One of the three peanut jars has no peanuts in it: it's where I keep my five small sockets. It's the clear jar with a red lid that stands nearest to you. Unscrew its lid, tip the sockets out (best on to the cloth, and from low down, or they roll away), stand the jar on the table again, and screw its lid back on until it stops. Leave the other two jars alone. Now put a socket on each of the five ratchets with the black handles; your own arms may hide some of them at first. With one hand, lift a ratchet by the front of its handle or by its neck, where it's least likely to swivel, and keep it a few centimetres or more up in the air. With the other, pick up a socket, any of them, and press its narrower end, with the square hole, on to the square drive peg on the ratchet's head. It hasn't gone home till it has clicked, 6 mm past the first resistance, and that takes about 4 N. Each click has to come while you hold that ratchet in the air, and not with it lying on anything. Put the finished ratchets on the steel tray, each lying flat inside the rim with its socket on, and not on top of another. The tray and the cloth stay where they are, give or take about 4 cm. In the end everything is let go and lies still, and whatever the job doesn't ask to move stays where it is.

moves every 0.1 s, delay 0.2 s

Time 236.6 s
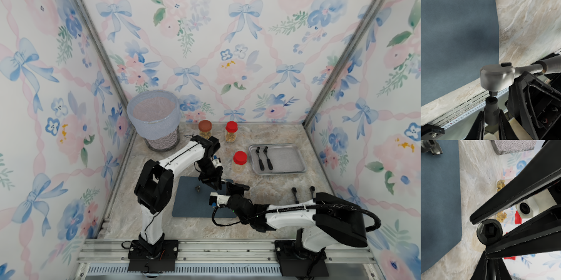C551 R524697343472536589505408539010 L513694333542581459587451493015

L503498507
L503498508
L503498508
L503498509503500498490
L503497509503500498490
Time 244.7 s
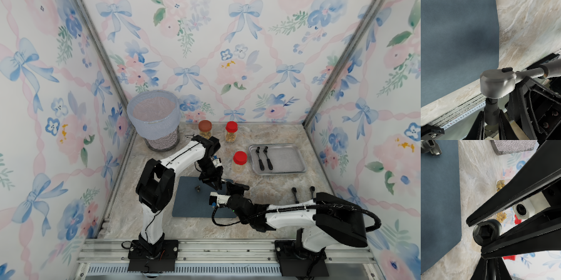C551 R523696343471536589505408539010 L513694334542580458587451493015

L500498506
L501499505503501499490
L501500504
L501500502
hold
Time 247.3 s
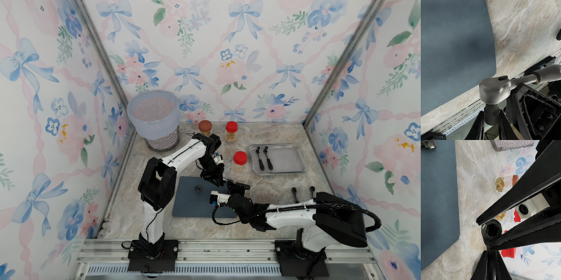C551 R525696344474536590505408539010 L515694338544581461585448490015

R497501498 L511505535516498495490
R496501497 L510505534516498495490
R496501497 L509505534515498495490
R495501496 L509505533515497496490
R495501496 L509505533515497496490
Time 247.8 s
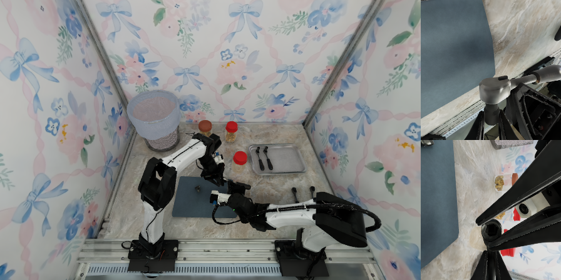C551 R525696345475536590505408538010 L516694338545580462584447489015

R495501496499497501491 L508505533515497496490
R495501496499497501491 L508505533514497496490
R494501496499497501491 L508505533514497496490
R494502496499497501491 L508505533514497496490
R494501496499497501491 L505504526511498498490
R494502496499497501491 L503503519508498499490
R494501496499497501491 L500502511505498500490
R494501496499497501491 L497501503501498502490
R494501496499497501491 L494500497498499503490
R496501497 L492499491496499504490
R498501499 L494499494497499503518
L497499496498499501518
L499499498499499500515
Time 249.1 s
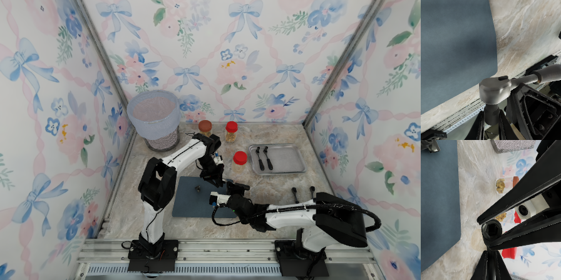C551 R524696343472536589505408539010 L514694337543581460586450490015

R505499504501503500491 L498499498
R507499505501504500491 L498499498
R506499505501504500491 L498499498
R506499504501503500491 L498499498
R505499503501503500491 L498499498
R504499502 L496495499
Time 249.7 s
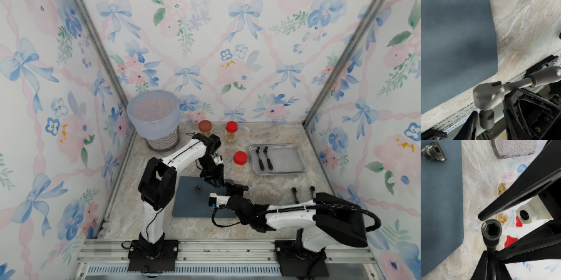C551 R522697342469537588504409540010 L514694337543581460586450490031

R503499502 L494492501
R509500503498505503491 L489483505
R515501504496507506491 L485475508501501500500
R532503506491514513491 L481478510504506501500
R546503507486519519491 L476487506506511503500
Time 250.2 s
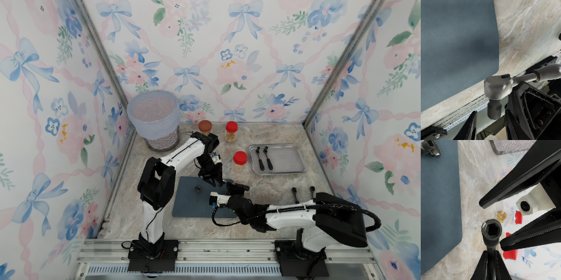C551 R524697343472536589507409540010 L512692339543581460586450492031

R561502508482526526491 L473503501509516506494
R568504508478530531491 L472515499512520507494
R570511505476530532491 L471521500514523507493
R568517502474529531491 L471522501516524507500
R566521501472528532491 L472519505519524505494
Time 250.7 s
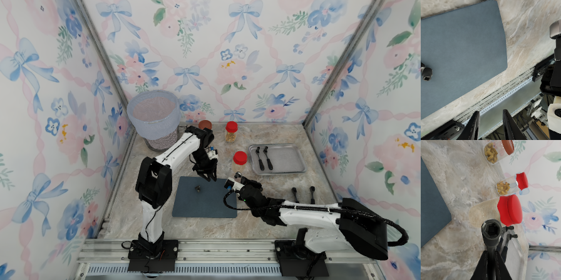C551 R545695350489544589546423544010 L504691341536585462586453477025

R563522501471527533491 L472517507521524504500
R554520511474523531491 L473517509522524504494
R540515521477519530491 L474517511522524504500
R522508537483513527491 L475518512522524504494
R512505548487508524491 L475519513522525505500
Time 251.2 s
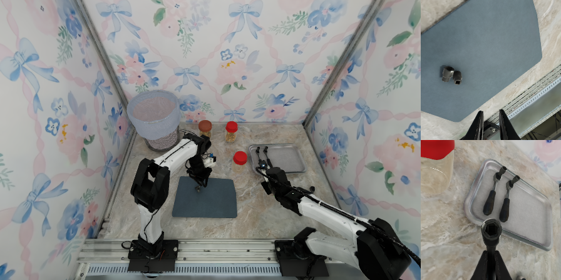C551 R578701356508567574587459527010 L494700340521593469578465448017

R508505556490506522491 L474519514522525505495
R510503561492506520491 L474519516523526505500
R510502560493505518491 L476517517522524504500
R510502556494505517491 L478515517522523504500
R508505548495502514491 L485510517519519503500
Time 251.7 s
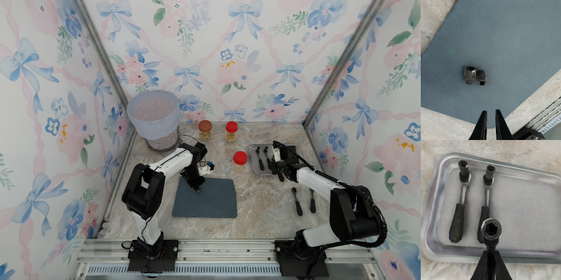C551 R591706378506579561598485511010 L483710340508598483561482423009

R507509542495501512491 L490506516516515502500
R504515532496498509491 L495500516512510501500
R502517526497497507491 L497498513509506501500
R497518517498496505491 L499496510506503501500
R494516514500495504491 L499496507505502501500
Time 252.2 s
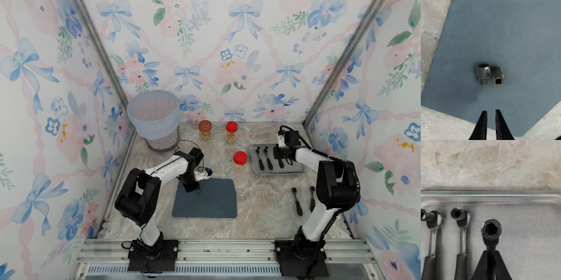C551 R599712397502583556600496503010 L478715343504600497546495411009

R491512512501495504491 L499496506504502500500
R491510511502495503491 L499496505504501500500
R492508509502495503491 L499496504504501500500
R492506507502496503491 L499497503
R492505505502496503491
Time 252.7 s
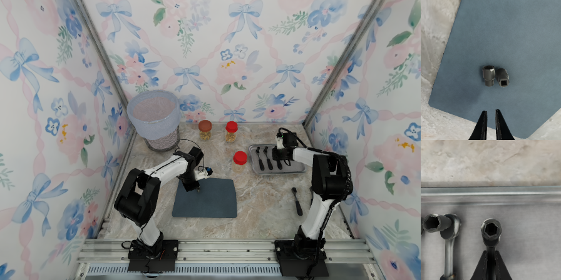C551 R600720400501584554600498502010 L478714344504600500544499410009

R492505503501496503491
R492505500500496503491
R492506498499496503491
R491505497498496503491
R491505497498496503491
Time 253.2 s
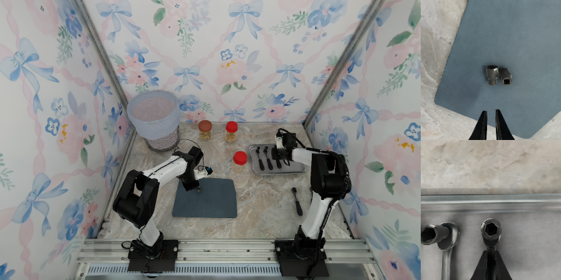C551 R600721402501582557600497502010 L478713345503600502544501410009

R492505497498496503491
R492504497498496503491
R494503497498497502491
R496502498
R498502498
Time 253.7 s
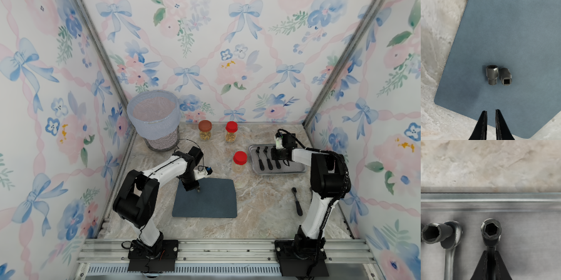C551 R599722402498582557600500504010 L478713345503600502544501410009

R499501498
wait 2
R500501499499500500517 L501505499
R500501499499500500517 L501509500
R500500499499500500514 L502516500499498500500
L504521501
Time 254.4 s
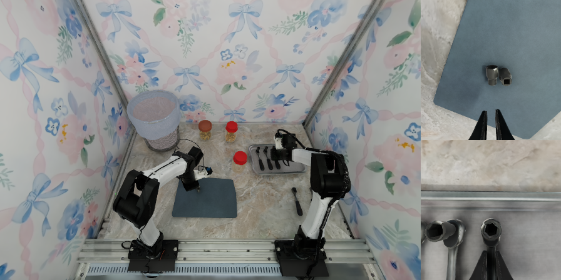C551 R598722402496583556600500506018 L478714345503600502544501410009

R501494500 L504522501
R501489500 L504521501
R501477493 L505516503
R502465488 L505513503
R505458473504501500500 L507510503
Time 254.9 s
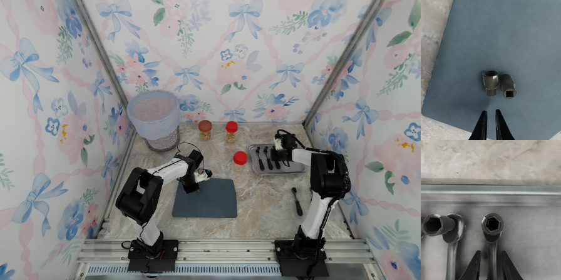C551 R598723400496585553600501506025 L478720345503600502545500411009

R508458459504502500500 L509508503
R512472437502504500500 L511507504
R515483427500505500500 L514505505
R515492423500505500500 L517502508
R514494426501505499500 L518499510
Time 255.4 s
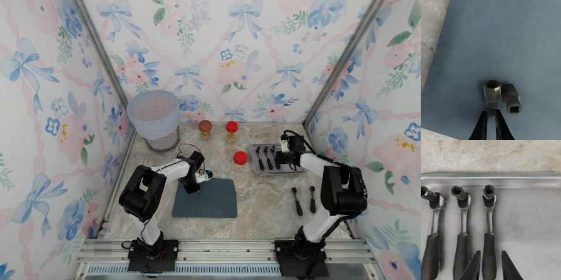C551 R600711386497583555600501504025 L479723345503600501545500411009

R513500428501505499500 L517500510
R513506428501505500500 L516500509
R513511429500504500506 L515501507
R511513429500504500506 L515501506
R506511446 L512497503
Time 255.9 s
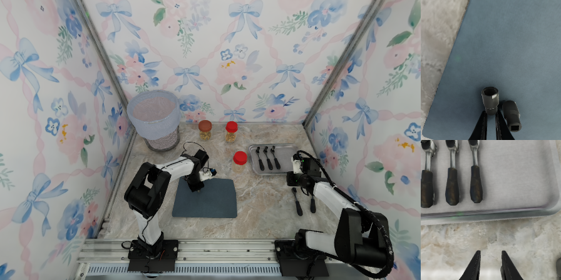C551 R607710355502583556600500496026 L484723348504600502545501411009

R503510460 L509493501
R499509478 L505487499
R498509487497499501500 L503483499499499499500
R496506493 L507481500503499493511
R498505495 L512479503507499486511
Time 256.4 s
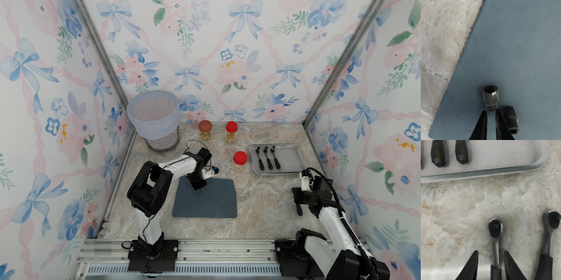C551 R610712339504582557600500492030 L486721350504600502545500411009

R498504496 L516479505509499482515
R499504496 L516484507508500481510
R499503497 L514490508506500486505
R499502498 L512494506504501491500
L510495505503501494500
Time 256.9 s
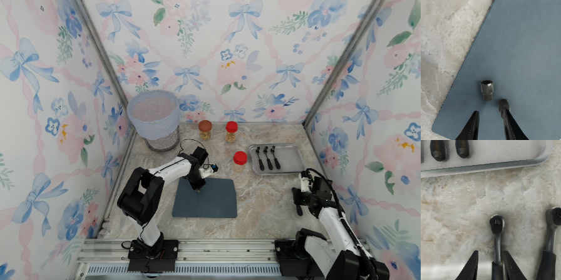C551 R610713337504583555600500493030 L488716349516598508547500412028

L508495504502501495500
L506495502502501496500
L505495502501501497500
L504496502
L503496502
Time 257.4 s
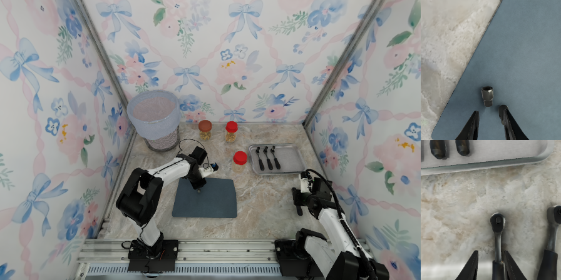C551 R609714337504583555600500493030 L490716350521597510547499412028

L502497502
L502497502
L501497502
L501498502
L501498502
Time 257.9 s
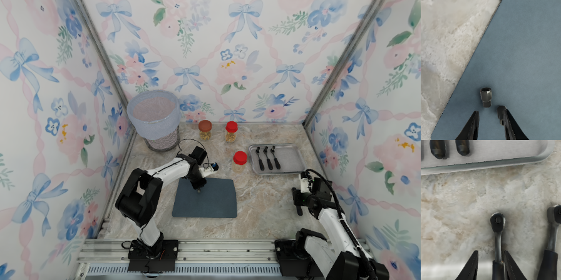C551 R609714337504583555600500493030 L490715350522597510546499411028

L501498502
L501498502
L501499502
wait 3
R502503502 L500504501
R504506503 L500508502500499500500
R506512505 L500514504
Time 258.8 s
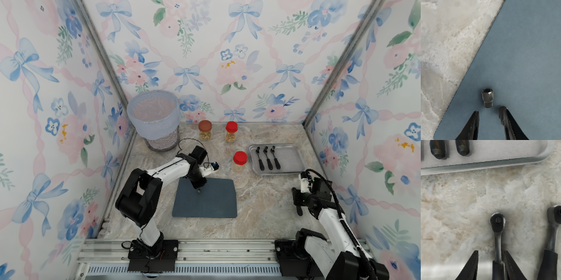C551 R609714337504583555600500493030 L491715351523597511546499411028

R507514507 L500518504500498500500
R506513507 L498522502498498501500
R504509507 L497525499497498502500
R503506507503498499500 L496525497496498502500
R503506506503499499500 L496524496496498502500
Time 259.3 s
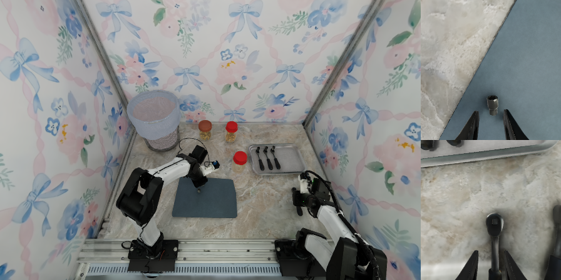C551 R611719338504584554600501492030 L492716354525596514546501411028

R502508504 L496522496496498502500
R502507504 L496523495496498502500
R502507503 L496524494496498503500
R502504503 L496523493496498503500
R501502502 L496520493496498503500
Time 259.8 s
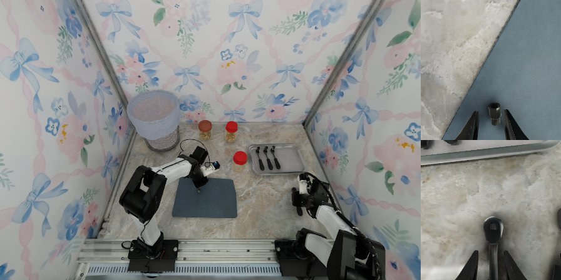C551 R612722339504583555600501492030 L493719355525596515546501411028

R501501502 L495517493496498503500
L495516493496498503500
L495516492496498503500
R500502499 L495516492496498503500
R500502499 L495514493496498503500
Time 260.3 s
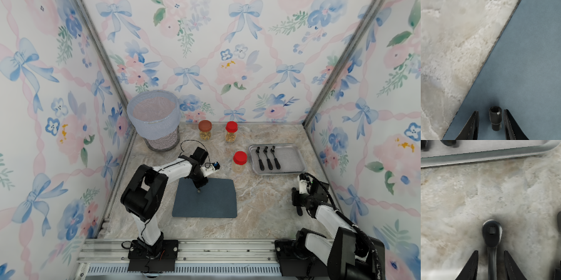C551 R612722340504582557600500492030 L493720355525596515546501411028

L496508496498499502500
L498503499
hold
hold
hold
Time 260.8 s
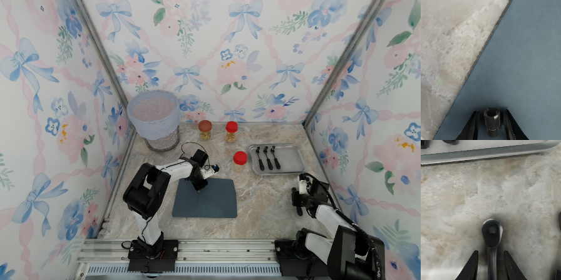C551 R612723340504583556600500493030 L492724353522597511548499412028

R500500500500500500470 L500499500500500500471
R500500500500500500470 L499499500500500500471
R500500500500500500488 L500499499499500500486
R499500500500500500491 L500499499500500500486
R499500500500500500491 L500499499499500500486
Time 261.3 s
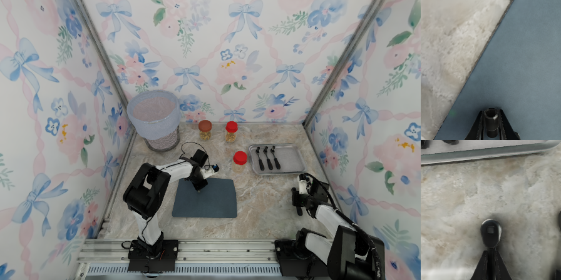C551 R612723340504583556600500493010 L492724353522597512548500412015

R499500500500500500491
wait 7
L502499501
L502499501
L502499501
L501499502
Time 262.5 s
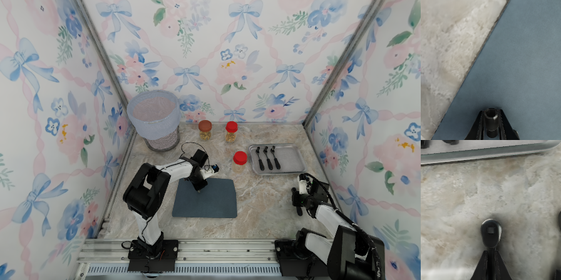C551 R612723340504583556600500493010 L491724353522597511548499412015

L501500502
L501500502
L502500501
L502500501
L502500502
L501500502
L501500502
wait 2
R500495500 L500495501
R500491500 L500490500
R498478500499499501491 L501477499501500499490
R497466502 L502467497500500498490
R486460505500495505491 L508458495500499493490
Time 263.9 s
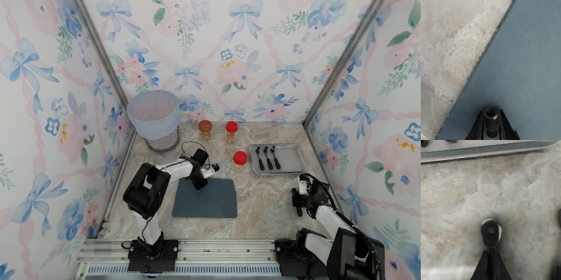C551 R612723338504583555600501492010 L492723354522597511548499412015

R473462504499491508491 L513452495501498488490
R450475498495485516491 L518455491500497484490
R432484493492481522491 L521460489499496483490
R424487492492479525491 L523463490498496481490
R424487493492480526491 L526463491499496480490
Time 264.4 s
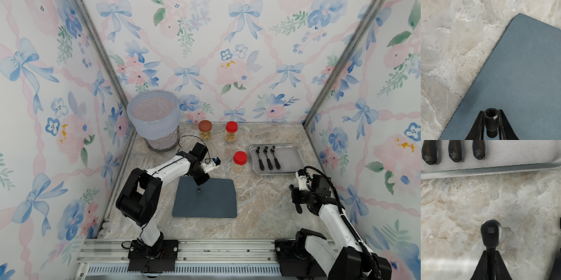C551 R603712338492585553600508502010 L496710354533593514550495413015

R423485496492480527491 L528461492500497479490
R420483498493480529491 L529459493502497478490
R419481499494480529491 L529460493502497478490
R420478502495481529491 L529461493502497478490
R418475504496480530491 L529463492501497478490
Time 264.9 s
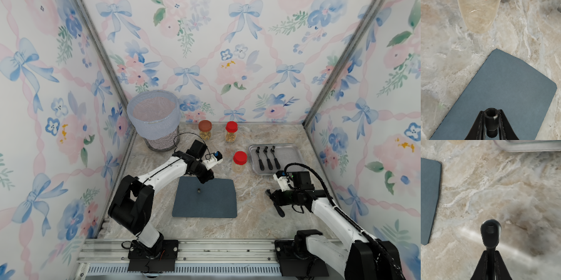C551 R574713332455584531589538525010 L505699352552584515552482416015

R416473506497480532491 L530462492501496477490
R418470508497480532491 L529462493501496477490
R421467510498481532491 L528462494502496477490
R430462516499483529491 L526471495502497481490
R438458518500485527491 L524480496503498484490
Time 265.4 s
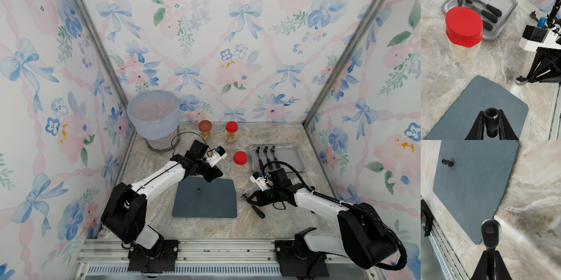C551 R546713328428569505566566536010 L516688350570569518550469419015

R455460517501488522491 L522492497503499489490
R468466513502491518491 L519502498503499492490
R480475507502493513491 L518509499503499495490
R486481503501494509491 L517516500503499497490
R489484502501495507491 L513519500503499498490
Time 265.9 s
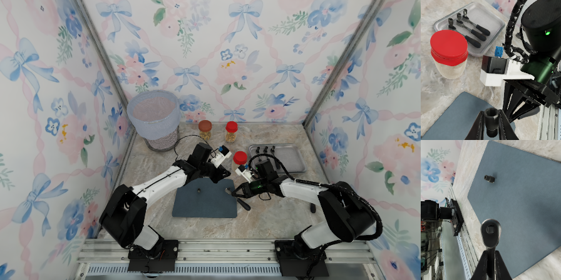C551 R529705333415552494546579541010 L524685348579558519547462420015

R490485503502496507491 L509518500504498498490
R491486502502496506491 L503514499504498498490
R491487502502496506491 L500511498504498498490
R492488503502496505491 L499507499504498499490
R495492503502498504491 L499505500504499499490
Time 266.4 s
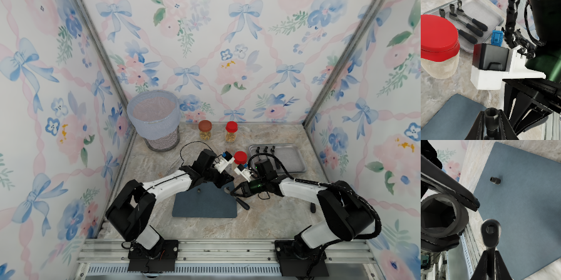C551 R528703333413549492542581541010 L528693346580557518546461420015

R498496501 L500501501504499499490
L500500501504499499490
L499501501504499500490
R501502499 L499501500503499500490
R501502499 L499501500503499500490
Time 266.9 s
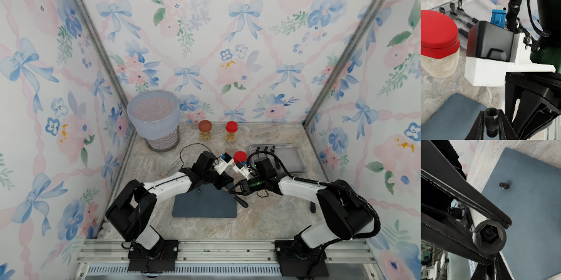C551 R526700334411545491537582544010 L528694346580556519546461420015

R501502499 L499500500503499500490
R501503499 L500498501
R501502499 L500496501
R501502499 L501495501
R501503499 L500496500
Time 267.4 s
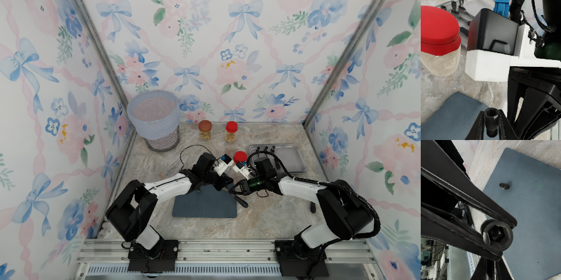C551 R526700334411545491537582544010 L527696346580557520547462420015

R501503499 L500496500
R501502499 L500497499
L500498499
hold
hold
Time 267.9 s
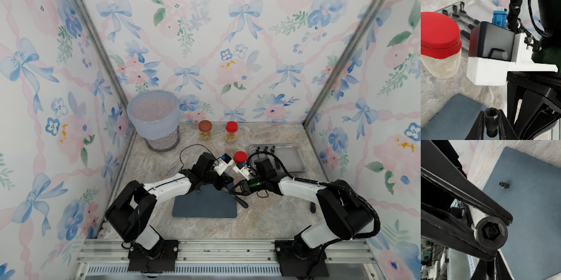C551 R526701334411545491537582543010 L528694346580556521547463420015

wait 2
L500501500497503497490
L500501499495506495490
L501501499491510491490
L501502500488513488490
L502504500485516487490
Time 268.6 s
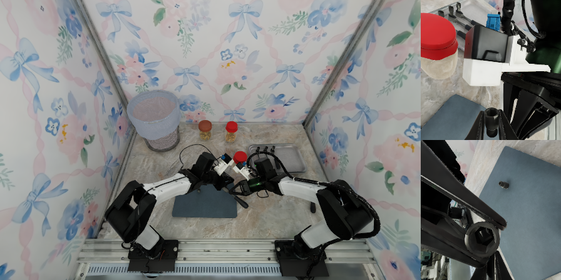C551 R526701334411545491538582543010 L528694345582554518544461419015

L504499499485518485490
L506494498486519483490
L505493496485520481490
L502495494487516485490
L500496494490513488490
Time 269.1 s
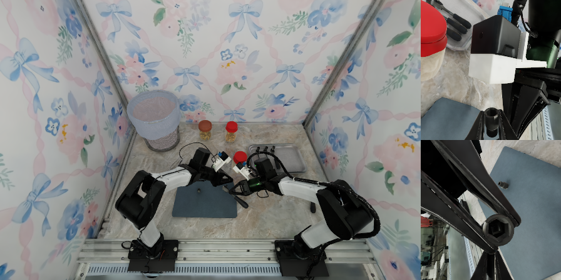C551 R526701334411546491538582543010 L528696346590543497525442422015

L498496494494509491490
L497499496496506494490
L496502498497504496490
L495505498497502497490
L495506499497502498490
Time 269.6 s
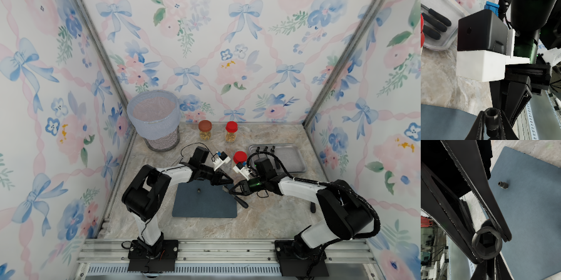C551 R526701334412546491538582543010 L528695343593532483509434425015

L495507499497502499490
L496505500497501499490
L496505500496501499490
L496505500496501499490
L496505500496501499490
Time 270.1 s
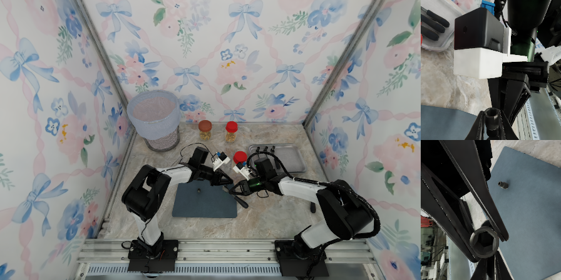C551 R526701334412546491538582543010 L528695343593531483508435424015

L497506499496501499490
L498506499497501500490
L499503498
L500501499
hold
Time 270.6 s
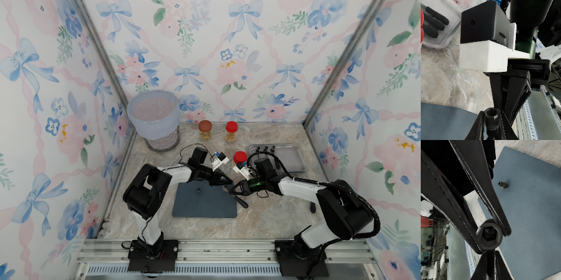C551 R526701334412546491538582543010 L527696343593530481507433426015

hold
L499501500
L499502500
L498502500
L497503499
L497503498
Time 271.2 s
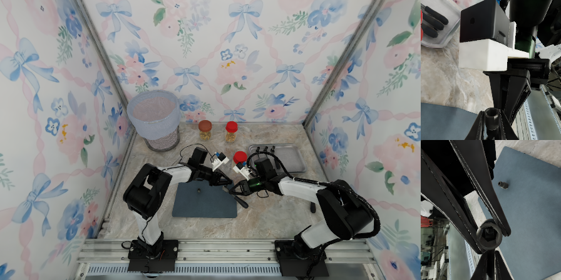C551 R526701334412546491538582543010 L527696343593530481506433426015

L497504497
L498503497
L498502498
L498502498
L498502498
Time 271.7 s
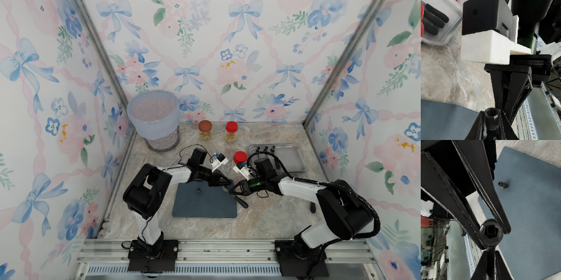C551 R526701334412546491538582543010 L526697342593530481507432427015

L497502498
L497502498
L497502498
L497502497
L496503497
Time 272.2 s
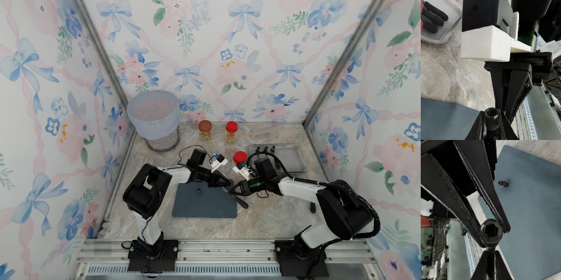C551 R526701333412546491538582543010 L525698342593530480506432427015

L496503497
R500499502 L495505495498499502490
R500498502 L495508494496499503490
R500498502 L494511491494499505490
R500498502 L493514489492499506490
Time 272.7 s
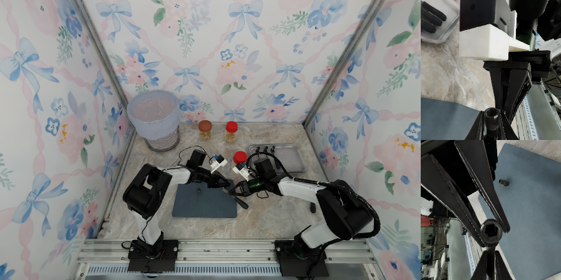C551 R526701333412546490538582543010 L525698341594529480505432426015

R500498502 L493514489492499506490
R500498502 L492516488491499507490
R500498503 L493516488491499507490
R500498503 L492518487490499507490
R500498502 L492517487491499507490
